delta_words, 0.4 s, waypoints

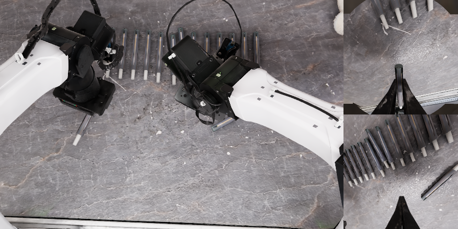R 60 762 309, -6 94 34, 89 20 -41, 0. L -163 763 286, 0 100 -2, 92 -1 -39, 13. Camera 838, 0 94 33, 100 0 0

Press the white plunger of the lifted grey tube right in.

R left 42 down 6 near 24 tipaway 12 cw 11 tipleft 7 L right 58 up 5 away 42 tipaway 2 ccw 55 tipleft 2 close 13
